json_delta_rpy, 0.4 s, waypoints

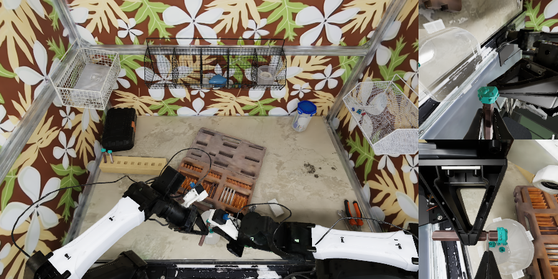R 104 41 173, 30 77 -56, 93 -36 1, 2. L 99 79 182, -28 -74 -61, -21 -57 79, 10. Camera -116 60 885, 63 0 -78, 0 -100 0

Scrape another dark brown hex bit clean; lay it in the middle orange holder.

{"right": {"grip": 0.00}, "left": {"position": {"x": -4.1, "y": 0.1, "z": 1.5}, "rotation": {"roll": -1.0, "pitch": 0.6, "yaw": -0.4}, "grip": 0.00}}
